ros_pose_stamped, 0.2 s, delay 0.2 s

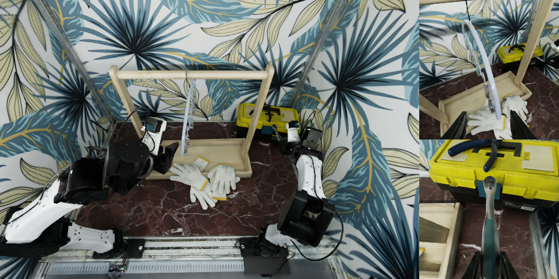R 401 -426 217, 77 7 -64, 5 -100 -5, 21. L 216 54 462, 85 -39 -35, -43 -90 -4, 49. Camera -107 -60 888, 62 -2 -78, -1 -100 2
right_pose: {position: {x: 0.4007, y: -0.4261, z: 0.2166}, orientation: {x: -0.905, y: -0.012, z: -0.423, w: 0.034}}
right_gripper: {position: 0.0214}
left_pose: {position: {x: 0.2161, y: 0.0543, z: 0.4618}, orientation: {x: 0.798, y: -0.192, z: 0.560, w: 0.112}}
left_gripper: {position: 0.0489}

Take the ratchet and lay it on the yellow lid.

right_pose: {position: {x: 0.4738, y: -0.4617, z: 0.2483}, orientation: {x: -0.879, y: 0.124, z: -0.456, w: -0.069}}
right_gripper: {position: 0.0000}
left_pose: {position: {x: 0.2390, y: 0.0493, z: 0.4802}, orientation: {x: 0.793, y: -0.127, z: 0.591, w: 0.076}}
left_gripper: {position: 0.0498}
